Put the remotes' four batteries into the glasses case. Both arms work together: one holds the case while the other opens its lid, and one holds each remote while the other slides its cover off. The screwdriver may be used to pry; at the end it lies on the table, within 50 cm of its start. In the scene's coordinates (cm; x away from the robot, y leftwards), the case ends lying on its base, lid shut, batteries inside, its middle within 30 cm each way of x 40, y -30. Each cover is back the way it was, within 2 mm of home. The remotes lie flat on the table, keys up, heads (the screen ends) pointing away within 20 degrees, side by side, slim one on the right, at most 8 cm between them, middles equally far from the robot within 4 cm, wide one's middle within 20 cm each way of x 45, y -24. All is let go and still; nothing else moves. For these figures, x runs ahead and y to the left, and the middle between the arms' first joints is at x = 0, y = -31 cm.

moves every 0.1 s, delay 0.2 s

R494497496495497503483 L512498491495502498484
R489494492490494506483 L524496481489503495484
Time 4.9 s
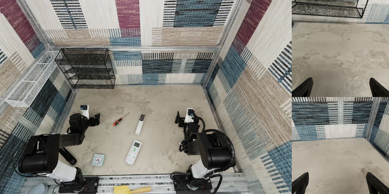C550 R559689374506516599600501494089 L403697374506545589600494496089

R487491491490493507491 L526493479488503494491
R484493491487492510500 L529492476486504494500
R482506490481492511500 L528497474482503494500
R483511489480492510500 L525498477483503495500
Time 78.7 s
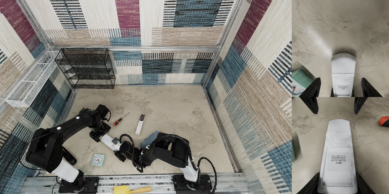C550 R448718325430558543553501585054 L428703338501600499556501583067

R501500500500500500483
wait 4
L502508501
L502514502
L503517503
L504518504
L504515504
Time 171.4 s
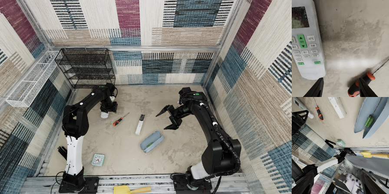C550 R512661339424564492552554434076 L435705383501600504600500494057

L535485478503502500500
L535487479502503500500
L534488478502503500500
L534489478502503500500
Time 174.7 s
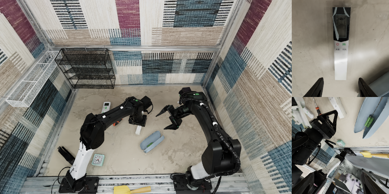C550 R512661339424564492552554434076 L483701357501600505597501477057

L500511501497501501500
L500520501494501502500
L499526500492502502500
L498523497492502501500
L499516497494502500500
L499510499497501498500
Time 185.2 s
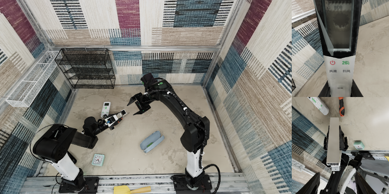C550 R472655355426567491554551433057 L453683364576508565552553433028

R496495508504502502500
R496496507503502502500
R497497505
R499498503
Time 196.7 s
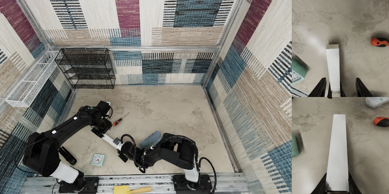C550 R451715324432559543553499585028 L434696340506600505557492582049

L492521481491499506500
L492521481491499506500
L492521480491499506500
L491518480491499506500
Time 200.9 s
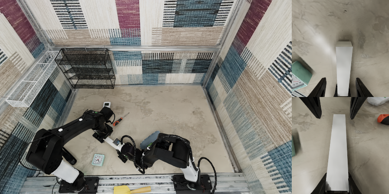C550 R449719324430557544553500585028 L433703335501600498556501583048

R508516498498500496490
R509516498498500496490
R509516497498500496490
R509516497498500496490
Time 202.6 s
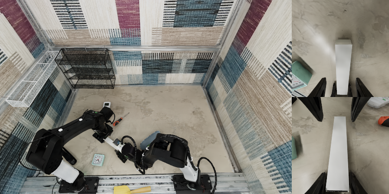C550 R448719324428554544553502585040 L433703335501600498556501583048

hold
R504501499500500499500
R506501497
R508501496500500498500
R509501495500501497500
R511501493500501496500
R512501493500501495500
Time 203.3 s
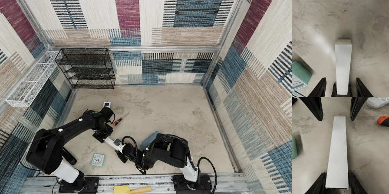C550 R449719324428553544553502585040 L433703335501600498556501583048

R510501494500500495500
R508501496499500496500
R506501496499500496500
R506501496499500496500
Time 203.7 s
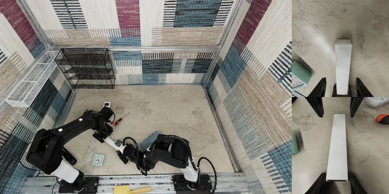C550 R451719323428554544553501585040 L433703335501600498556501583048

R505501497499500496500
R505501497499500497500
R504501497
R503501498
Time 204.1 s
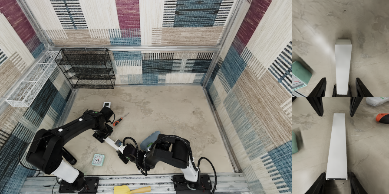C550 R452719323429555544553501585040 L433703335501600498556501583048

R501501499
R501501499
hold
R500500499501500499470
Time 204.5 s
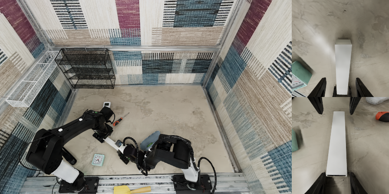C550 R452719322430556544553500585040 L433703335501600498556501583048

R500500499500500499470
R501500501501500499483
R501501502500500500484
R501501502500500500484
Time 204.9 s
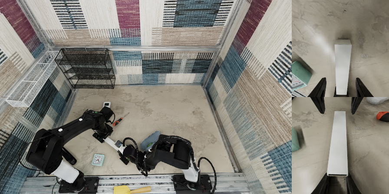C550 R452719322430556544553500585028 L433703335501600498556501583048

hold
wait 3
L499507504500501500464
L497512507500501500464
L497515507500502501481
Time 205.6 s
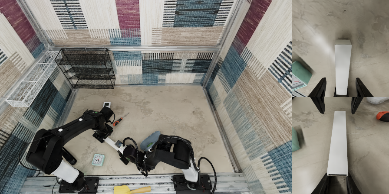C550 R452719322430556544553500585028 L434703336501600499557500582022

L496519504
L496520500
L495520497497500502500
L494518495497500502500
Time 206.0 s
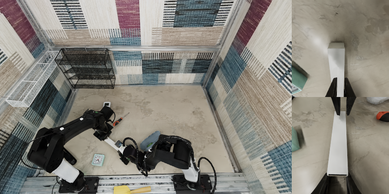C550 R452719322430556544553500585028 L434705338502600501558498581013

L494518494497499502500
L494519494497499502500
L494521494496499502500
L494520494496499502500
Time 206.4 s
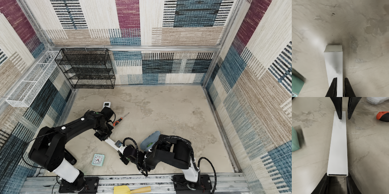C550 R452719322430556544553500585028 L434707338503600502558497581013

L495517494496499502500
L495514493496499502500
L495512493496499502500
L494512492496499502500
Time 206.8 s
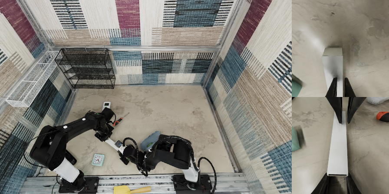C550 R452719322430556544553500585028 L434709339503600502558497581013

L494512492496499502500
L494512492496499502500
L495510493496499502500
L496508494497500502500
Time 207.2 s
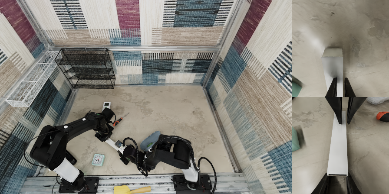C550 R452719322430556544553500585028 L434710338502600501558498581013

L496508494497500502500
L491508498498500503500
L486508501499499504500
L481508505499499505500
L476509508500499506500
L474509509501500508500
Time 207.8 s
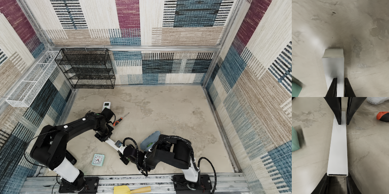C550 R452719322430556544553500585028 L433710338504600500558498582013

L473509509501500509500
L476509508501501510500
L478509507501501510500
L476509508501500510500
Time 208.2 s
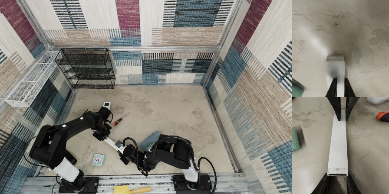C550 R452719322430556544553500585028 L431710340505600500558497582013

L474509510502499511500
L472509511502499512500
L471509512503499512500
L472509512503499512500
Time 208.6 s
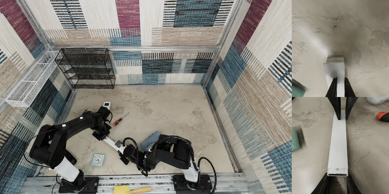C550 R452719322430556544553500585028 L430710340505600500559497581013

L473509511503498512500
L477509509502499512500
L482509506501499510500
L482509506502499510500
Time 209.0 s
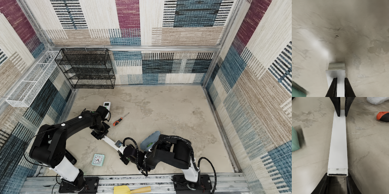C550 R452719322430556544553500585028 L427710342503600501558498581013

L482509506502499510500
L482509506502499510500
L482509506502499510500
L482509506502499510500
L487504505500499508500
L492498503499500506500
L496493502498500504500
L501488501497500502500
L502488502
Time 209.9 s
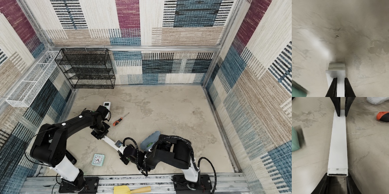C550 R452719322430556544553500585028 L427710342502600500558499581013

L502490502
L502494500
L502495500
L502495501
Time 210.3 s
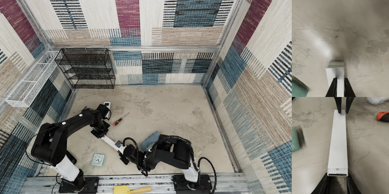C550 R452719322430556544553500585028 L427708342501600498558501581013

L502495502
L501496502
L501497502
hold
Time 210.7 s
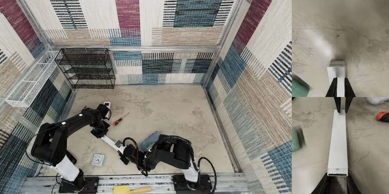C550 R452719322430556544553500585028 L427708342501600498558501582013

hold
L496499501501499500536
L494498502501500500536
L491498502501500500519
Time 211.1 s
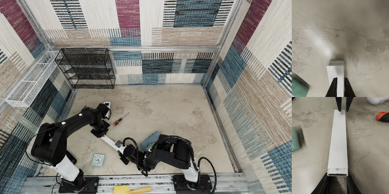C550 R452719322430556544553500585028 L427707343501600498558501582038

L490497502
L489496503
L489495503
L492495502
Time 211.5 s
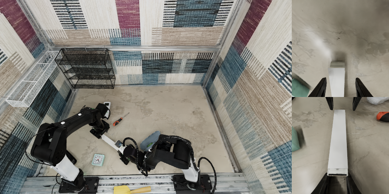C550 R452719322430556544553500585028 L425707343501600497556502583048

L495495502
L497496502
L498496502
L498496502
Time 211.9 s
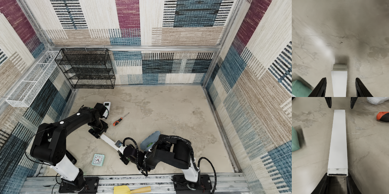C550 R452719322430556544553500585028 L424707343501600497557502582048

L498496502
L498496502
L499496502
L499497501
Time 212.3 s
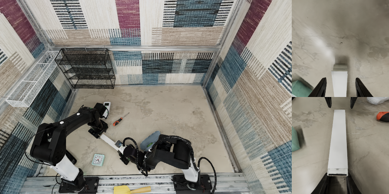C550 R452719322430556544553500585028 L423707343501600497558501582048

hold
hold
hold
hold
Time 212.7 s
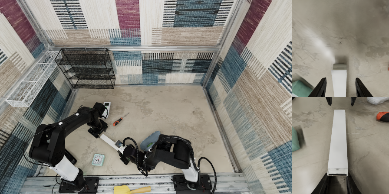C550 R452719322430556544553500585028 L423706344501600499558500582048

L496504502
L493507503500499500500
L491509504
L493510503499499500500
L496510501
L499510499
L500513498
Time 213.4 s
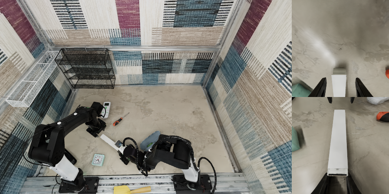C550 R452719322430556544553500585028 L420706345502600500556499583048

L500516498
L500518497
L500520496497500501500
L500518495497500501500
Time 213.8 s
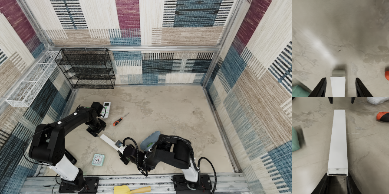C550 R452719322430556544553500585028 L420707346502600501557498582048

L500515495497500501500
L500513495497500501500
L500512495497500501500
L499512494497500501500
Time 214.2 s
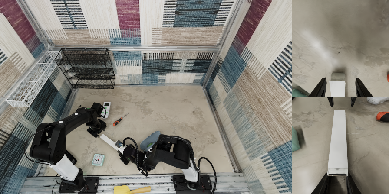C550 R452719322430556544553500585028 L421709346502600501557498582048

L499512494496500501500
L500510494497500501500
L500505497
hold
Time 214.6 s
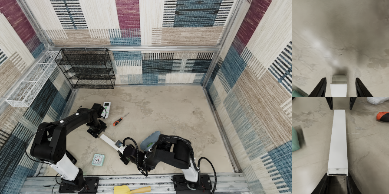C550 R452719322430556544553500585028 L420711345501600498557501582048

hold
hold
L500500500500500500469
L500499500500500500469
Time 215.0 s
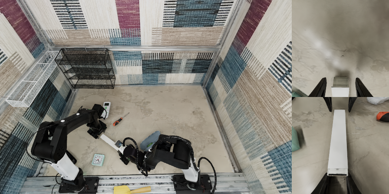C550 R452719322430556544553500585028 L420712345501600498557501582048

L500500500500500500484
L500499500500500500491
L500500500500500500491
L500500500500500500491
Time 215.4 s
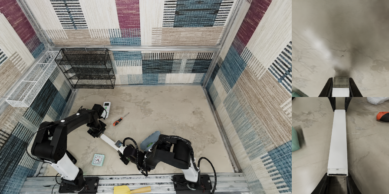C550 R452719322430556544553500585028 L420712345501600498557501582027

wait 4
L499497501
L499495501
L498493502
L498491503
L498491503
L498491503
L498492503
L499493504
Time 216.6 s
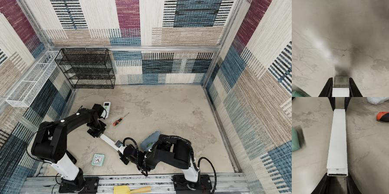C550 R452719322430556544553500585028 L420711344500600497556502583027

L499493505
L499493505
L499493505
L500495503
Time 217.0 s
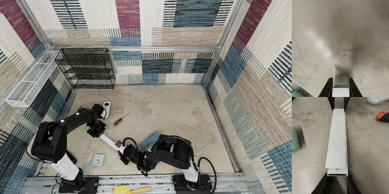C550 R452719322430556544553500585028 L420710345500600497556502583027

L500497501
L501498501
hold
hold
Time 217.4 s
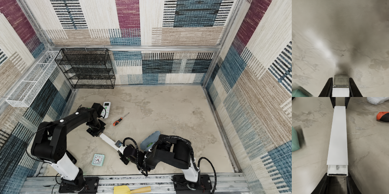C550 R452719322430556544553500585028 L419710345500600498557502582027

hold
L494491505
L488483509
L476485516500499499490
L468492518
